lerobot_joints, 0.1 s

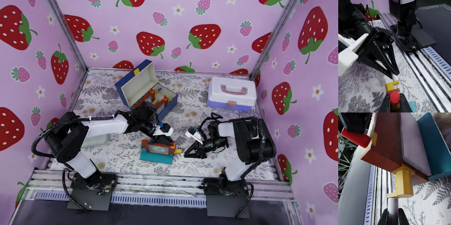R joints 12 92 32 -47 -67 -58, 127 -121 76, -30 88 -38, 69 -7 -72, 12. L joints -44 91 49 -8 57 46, 153 -43 145, -34 -84 -42, -93 38 0, 11. Camera -194 -42 911, 56 1 -83, 4 -100 1
{"right_j1.pos": 11.5, "right_j2.pos": 92.4, "right_j3.pos": 31.7, "right_j4.pos": -47.5, "right_j5.pos": -67.0, "right_j6.pos": -58.4, "right_grip.pos": 13, "left_j1.pos": -43.9, "left_j2.pos": 91.3, "left_j3.pos": 49.2, "left_j4.pos": -7.9, "left_j5.pos": 56.7, "left_j6.pos": 45.6, "left_grip.pos": 12}

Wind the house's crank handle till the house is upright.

{"right_j1.pos": 10.6, "right_j2.pos": 90.3, "right_j3.pos": 33.8, "right_j4.pos": -52.4, "right_j5.pos": -66.8, "right_j6.pos": -59.6, "right_grip.pos": 8, "left_j1.pos": -43.6, "left_j2.pos": 92.6, "left_j3.pos": 48.1, "left_j4.pos": -11.6, "left_j5.pos": 52.6, "left_j6.pos": 45.2, "left_grip.pos": 0}
